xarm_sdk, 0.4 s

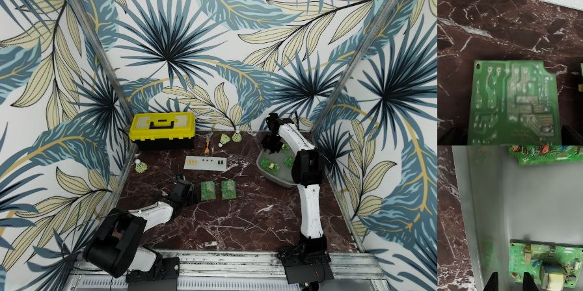R 502 -272 74, 14 1 -99, -61 -79 -9, 23. L 296 185 24, 57 -11 -81, 1 -99 14, 90. Camera -93 67 887, 63 -6 -78, -9 -100 1
right.set_servo_cartesian([502.0, -271.8, 73.6, -174.5, -5.6, -38.0])
right.set_gripper_position(218)
left.set_servo_cartesian([295.6, 185.2, 23.7, 170.4, -34.6, 6.1])
left.set_gripper_position(841)

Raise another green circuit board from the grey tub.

right.set_servo_cartesian([490.1, -276.7, 63.7, -177.7, -3.6, -39.3])
right.set_gripper_position(223)
left.set_servo_cartesian([290.3, 189.8, 84.3, 171.4, -37.1, 6.0])
left.set_gripper_position(846)
